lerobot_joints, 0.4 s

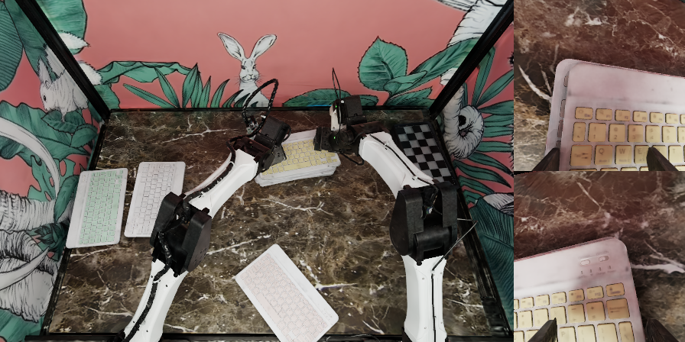R joints 13 136 114 -36 -6 16, 569 -166 66, 48 20 -85, 0 -97 -23, 66. L joints -31 142 123 -40 -14 -48, 526 20 64, 54 -6 -84, 28 -93 25, 66. Camera 38 31 865, 48 2 -88, 0 -100 -2
{"right_j1.pos": 12.7, "right_j2.pos": 136.2, "right_j3.pos": 113.7, "right_j4.pos": -36.4, "right_j5.pos": -6.3, "right_j6.pos": 16.3, "right_grip.pos": 73, "left_j1.pos": -30.6, "left_j2.pos": 141.9, "left_j3.pos": 122.5, "left_j4.pos": -40.3, "left_j5.pos": -13.8, "left_j6.pos": -48.3, "left_grip.pos": 72}

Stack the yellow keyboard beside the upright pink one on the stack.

{"right_j1.pos": 12.9, "right_j2.pos": 138.2, "right_j3.pos": 113.2, "right_j4.pos": -35.8, "right_j5.pos": -9.2, "right_j6.pos": 15.5, "right_grip.pos": 72, "left_j1.pos": -29.9, "left_j2.pos": 143.6, "left_j3.pos": 122.9, "left_j4.pos": -37.6, "left_j5.pos": -14.3, "left_j6.pos": -47.6, "left_grip.pos": 72}
